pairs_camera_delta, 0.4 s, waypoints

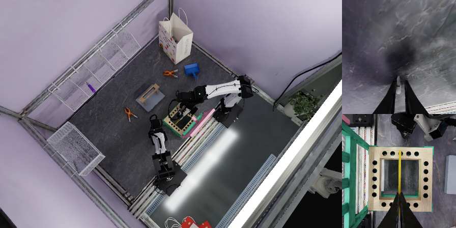R 86 3 1407, -29 56 78, -75 -64 18, 3. L -78 179 1491, 0 27 96, 94 -33 9, 17. Camera 1498, 0 -27 -96

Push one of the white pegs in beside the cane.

R: position x=+0 y=+2 z=+8 rotation rx=+0.2 ry=+0.4 rz=+0.6 grip=-3 | L: position x=+0 y=+2 z=+1 rotation rx=-0.2 ry=-0.1 rz=+0.9 grip=-17
